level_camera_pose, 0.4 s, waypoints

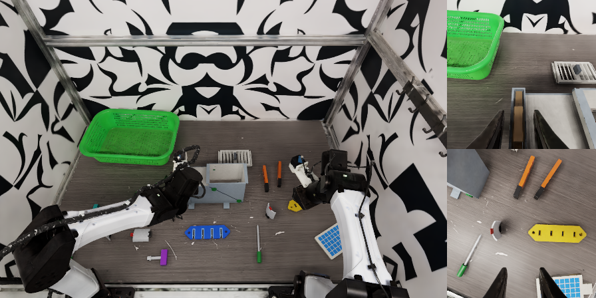R 247 709 371, -18 91 38, 90 0 43, 32. L -123 728 464, -2 50 86, 100 0 2, 30. Camera 884, 1 79 62, 100 -1 0
R562677343482591538590500543032 L469682366498550586600500502030

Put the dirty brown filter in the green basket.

hold
